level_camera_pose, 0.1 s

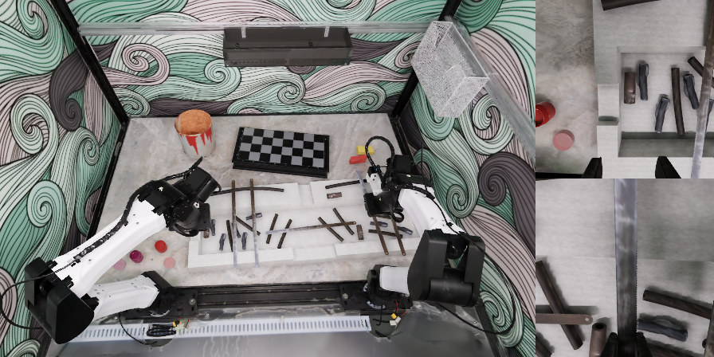R 336 834 439, -5 96 26, 99 2 13, 11. L -191 762 356, -2 96 28, 100 0 8, 36. Camera 918, 1 83 55, 100 -1 0
R584709360495596526599502513011 L452690339498596528600500508036

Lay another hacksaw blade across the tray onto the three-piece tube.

R586710361497595531600500509000
